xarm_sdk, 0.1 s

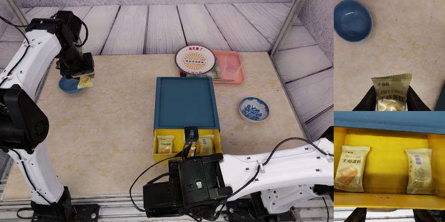R 89 -78 193, 63 -4 -77, -1 -100 5, 62. L 435 265 188, 29 0 -96, 17 -98 5, 39. Camera -117 -8 747, 57 -2 -82, -3 -100 0
right.set_servo_cartesian([88.5, -78.2, 193.3, 176.5, -39.2, 1.5])
right.set_gripper_position(613)
left.set_servo_cartesian([434.7, 265.2, 187.5, 176.8, -16.7, 10.6])
left.set_gripper_position(387)

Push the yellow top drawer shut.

right.set_servo_cartesian([109.9, -71.8, 198.6, 179.8, -49.4, -0.8])
left.set_servo_cartesian([465.7, 288.6, 180.0, 175.8, -18.7, 10.0])
left.set_gripper_position(362)
